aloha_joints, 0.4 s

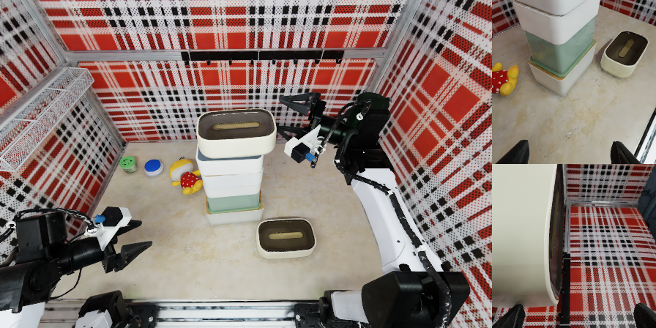R joints 0 83 82 3 -66 -89, 376 -156 463, 43 90 3, -5 -1 100, 88. L joints 12 35 50 -67 51 45, 159 202 265, 53 -68 -50, -79 -61 -1, 62. Camera -53 -65 795, 64 0 -77, -1 -100 -1
[0.214, 0.604, 0.875, -1.170, 0.898, 0.784, 0.65, -0.005, 1.445, 1.440, 0.044, -1.146, -1.561, 0.92]

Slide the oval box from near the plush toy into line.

[0.214, 0.604, 0.875, -1.170, 0.898, 0.784, 0.66, 0.042, 1.443, 1.412, 0.035, -1.086, -1.562, 0.92]
